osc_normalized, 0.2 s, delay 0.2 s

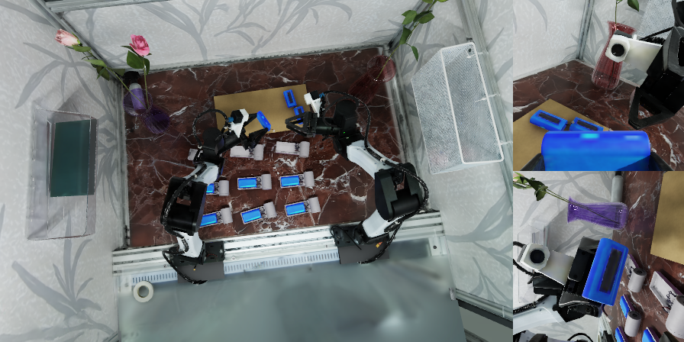R 404 -74 177, 23 96 -16, 11 -18 -98, 74. L 424 26 161, 41 -91 -6, -87 -41 27, 68. Camera 108 72 1103, 16 -2 -99, -11 -99 0

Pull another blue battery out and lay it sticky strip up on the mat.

[0.009, -0.003, 0.010, 0.028, 0.063, -0.022, -0.58, 0.003, -0.026, -0.004, -0.023, -0.025, -0.015, -0.17]
